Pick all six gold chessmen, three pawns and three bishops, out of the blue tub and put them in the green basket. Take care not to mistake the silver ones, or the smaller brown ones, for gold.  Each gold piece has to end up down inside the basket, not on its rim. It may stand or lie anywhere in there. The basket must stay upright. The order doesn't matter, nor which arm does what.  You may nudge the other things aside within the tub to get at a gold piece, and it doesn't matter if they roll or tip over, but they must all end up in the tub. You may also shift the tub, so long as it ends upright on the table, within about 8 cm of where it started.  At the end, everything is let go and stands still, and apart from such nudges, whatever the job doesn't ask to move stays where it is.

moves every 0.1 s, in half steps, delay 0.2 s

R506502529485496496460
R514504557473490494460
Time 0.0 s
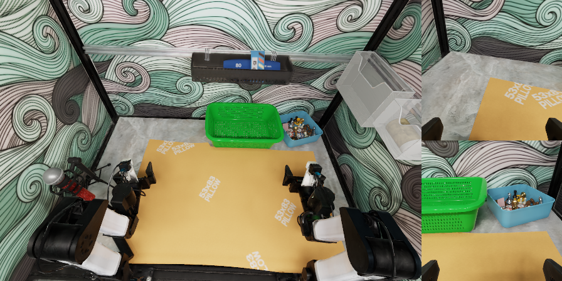C551 R590671355505509599600502495094 L431673361492513599599491509094

R519502580462486491460
R519512582452484490467
R512536575442480490477
R509552569436478490492
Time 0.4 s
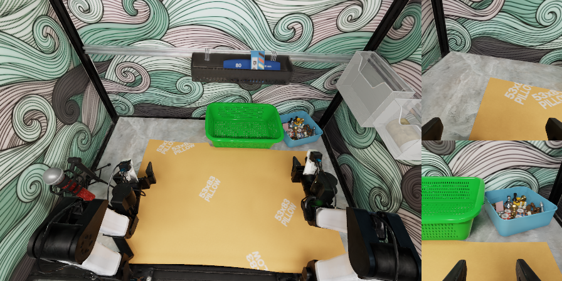C551 R594667366503516599600498497038 L431673361492513599599491509094

R511566565432480491500
R512570561430480491500
R512562559432480493500
R514556559434480493500
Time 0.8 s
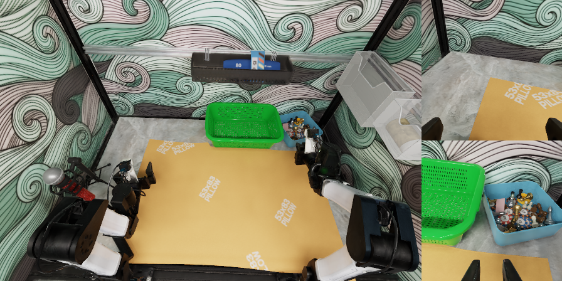C551 R597666381498538593600492506022 L431673361492513599599491509094

R513556551438480492500
R509558537441482494500
R504556518447484497500
R501558506455488498500
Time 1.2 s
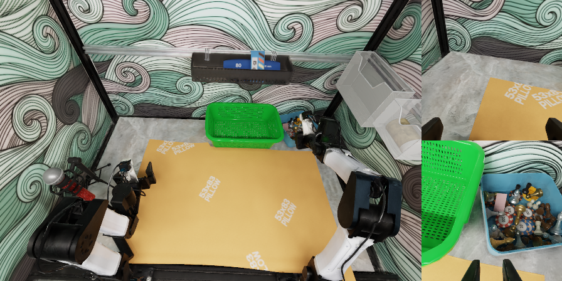C551 R601667396494559581598489516022 L431673361492513599599491509094

R496558499464490499500
R496556499470492500500
R496548501476492499500
R498538502480494499500
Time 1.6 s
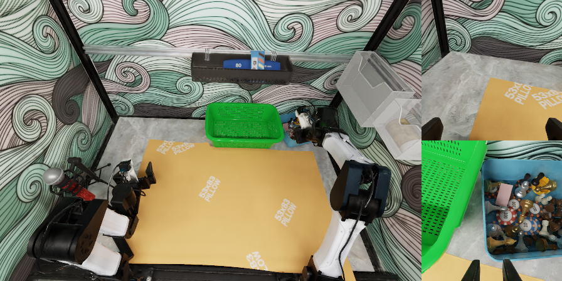C551 R602672401491572569597490523022 L431673361492513599599491509094

R499530504484496498500
R499526506486496498500
R499528506486496498500
R497528504486496498500
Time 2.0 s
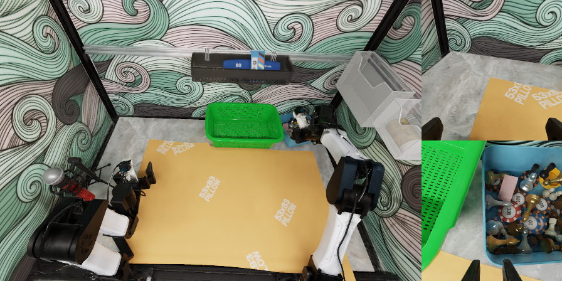C551 R602676403491577563596491525022 L431673361492513599599491509094

R496526501488496500500
R493522495490496499500
R493518495492498501500
R494516497492498501500
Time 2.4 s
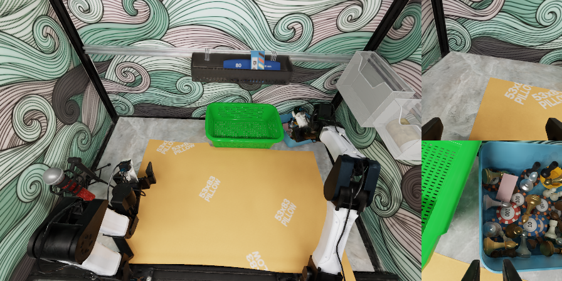C551 R603677404491579561596491526022 L431673361492513599599491509094

R494514497494498501500
R494514499494498501500
R494514497
R494510499
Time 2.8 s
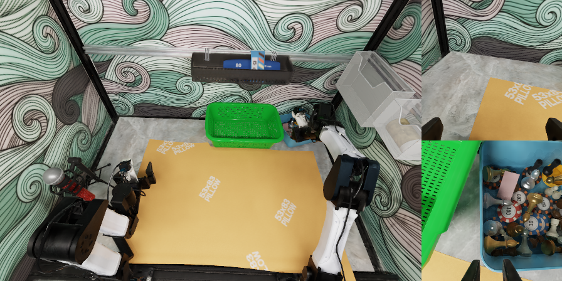C551 R603678404491580559596491527022 L431673361492513599599491509094

R494504499
hold
hold
R502496502
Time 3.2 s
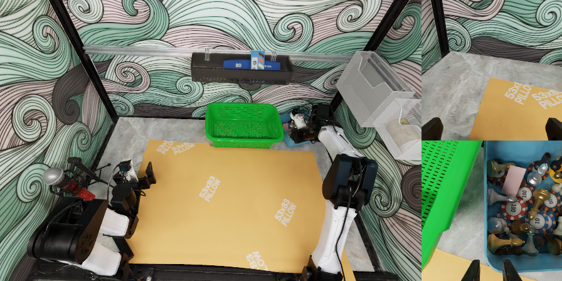C551 R602680404490581557596492528022 L431673361492513599599491509094

R502496502
hold
hold
hold
R498502500496494499500
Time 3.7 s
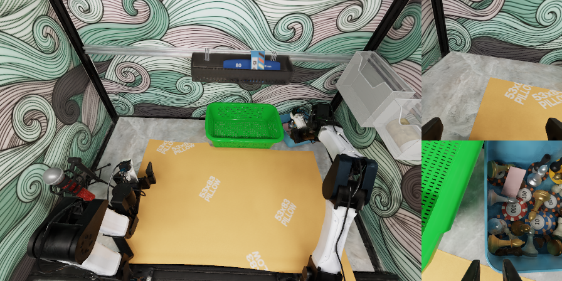C551 R602680404490581557596492528022 L431673361492513599599491509094

R496504501489486495500
R494510501485480494500
R489520493479478495500
R487540492479484497500
R483552494482488500500
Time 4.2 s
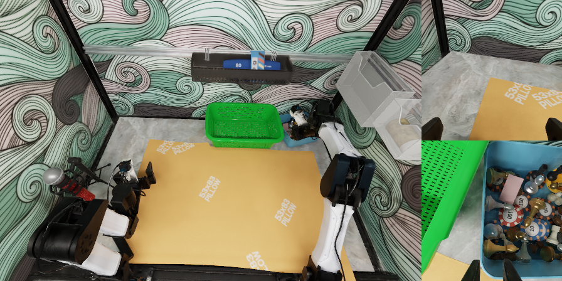C551 R602678406490582556594489533022 L431673361492513599599491509094

R485546492486494502500
R488542500490496503500
R491532505
R491526509
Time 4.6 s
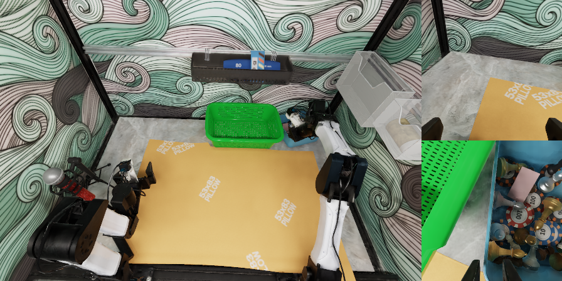C551 R601683407488586549592491539022 L431673361492513599599491509094

R491526507
R491524509
R492522513
R492520513
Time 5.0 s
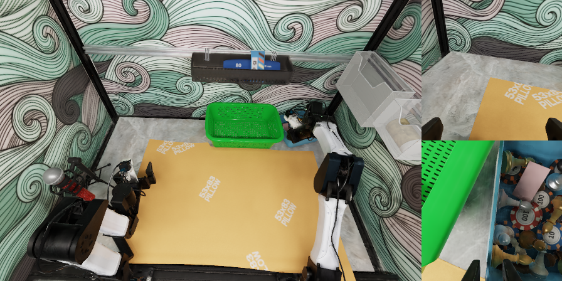C551 R601687407487587547592492539022 L431673361492513599599491509094

R492520513502500502495
R493514511
R495510509
R497508506
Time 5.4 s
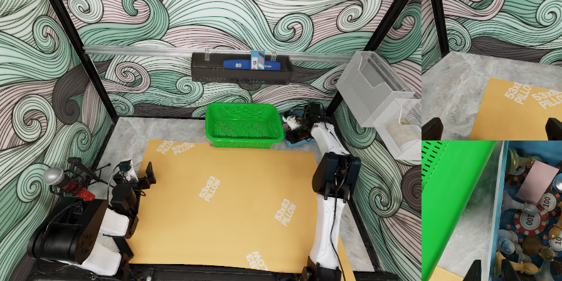C551 R600690408487587547591492540019 L431673361492513599599491509094

R497508504
R497508504
R497510504
R496508503
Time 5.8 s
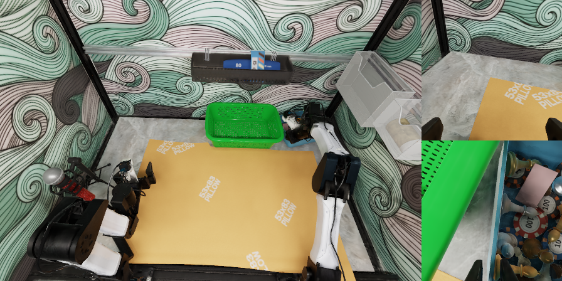C551 R600690409487587548591492540018 L431673361492513599599491509094

R496506503
hold
hold
hold
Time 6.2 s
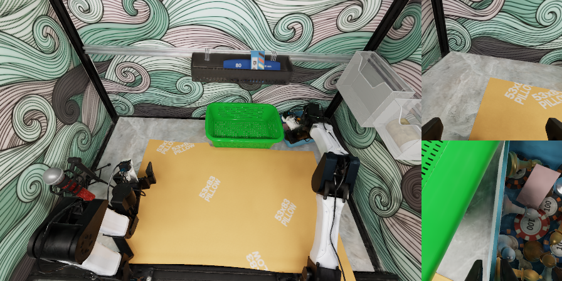C551 R600690410487587548591492540018 L431673361492513599599491509094

hold
R500502498498500500483
R500502498500500500483
R500502498498500500494
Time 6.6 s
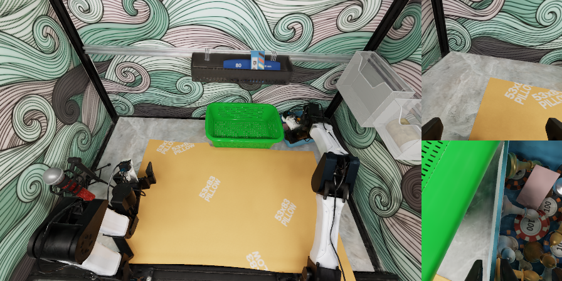C551 R600690410487587548592492539012 L431673361492513599599491509094

R502500498500498498495
R502502498500498498495
R504496497500502498495
R506492499500504498495
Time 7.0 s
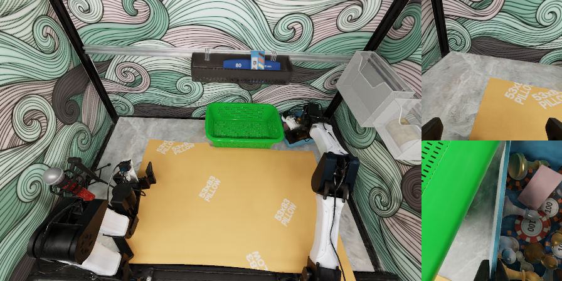C551 R599691410487587548592493539006 L431673361492513599599491509094

R510486497500510498495
R514478496500514498495
R515468490500516498495
R516458484500516498495
R516448468500514498495
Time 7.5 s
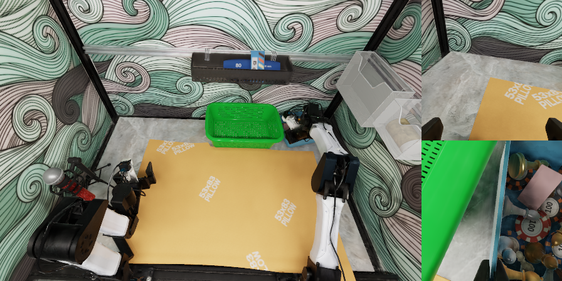C551 R599691410487587548593493537006 L431673361492513599599491509094

R514440452499512496495
R513440428501508496495
R515438417505506493495
R515438429509506493495
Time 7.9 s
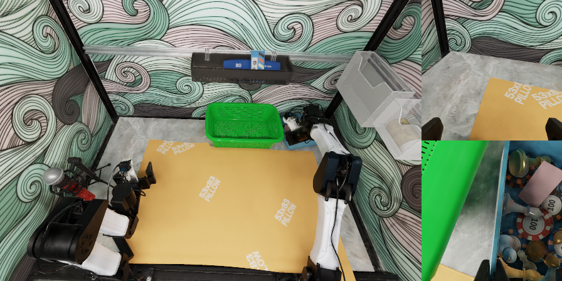C551 R599690405487588546594496533006 L431673361492513599599491509094

R516438437513504492495
R520436441517504492495
R523436448517504492496
R523432444517504490496
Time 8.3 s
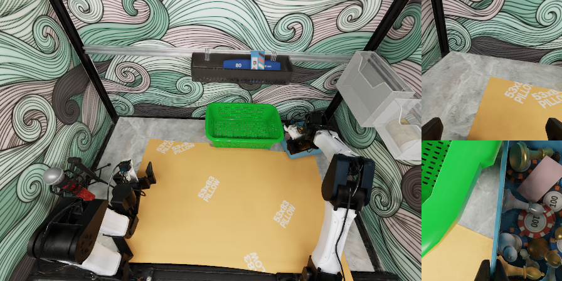C551 R597690391487590542594499533006 L431673361492513599599491509094

R523432444519502489496
R520432455521502489496
R518432451521502489496
R516434451523502491496
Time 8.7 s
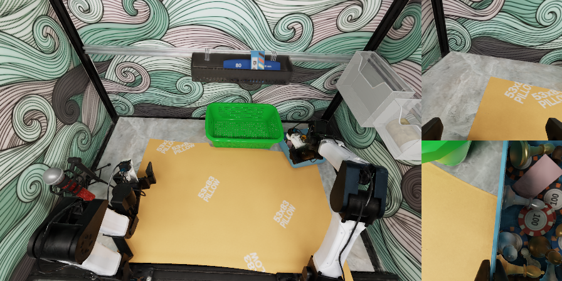C551 R597690378487591540595499532006 L431673361492513599599491509094

R515434460525500491496
R508438457525500491496
R504442457525500491496
R504444467525500489496
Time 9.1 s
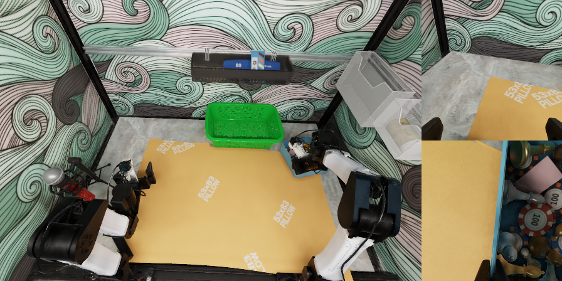C551 R596690365487591539595500531005 L431673361492513599599491509094

R502446469525500489496
R500450472525500489496
R503450473525500491496
R503450479525500491496
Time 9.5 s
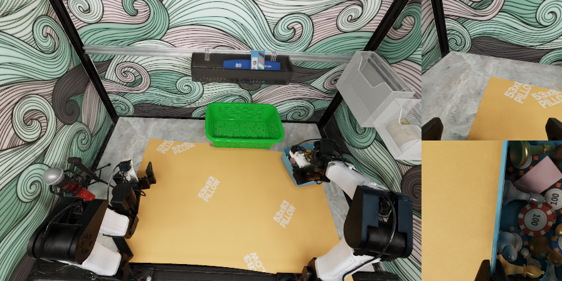C551 R594690355487591539595500531005 L431673361492513599599491509094

R506452497525500491496
R504462497519502493500
R506482497511502494500
R506492499509502495500
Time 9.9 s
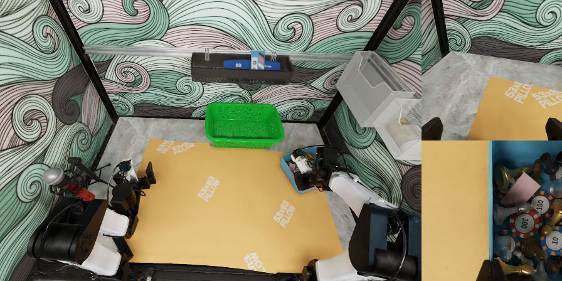C551 R593686350489588545595496531003 L431673361492513599599491509094

R506502499507502495498
R506508499505502495498
R506510499505502495498
R506514497503502496498
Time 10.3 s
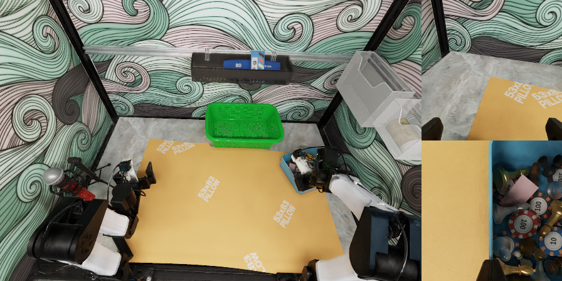C551 R593686350490587548595494531003 L431673361492513599599491509094

R506520497
R506526497
R505532495
R505538491
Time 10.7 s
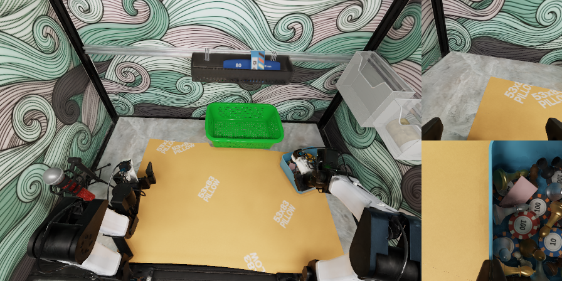C551 R593686350490586549595494531003 L431673361492513599599491509094

R504538487
R504538483494502497498
R503536479492502497498
R503538477490502497498
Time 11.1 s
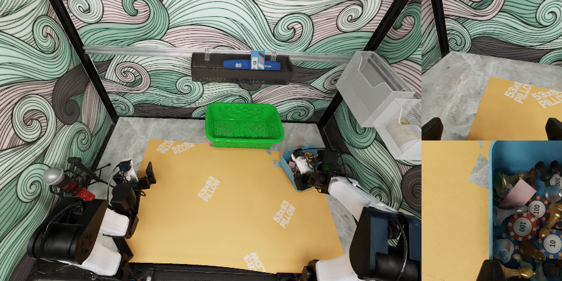C551 R593686352490584553595492531003 L431673361492513599599491509094

R503538475487502496498
R503538475487502496498
R503538475487502496498
R505536475487502496498
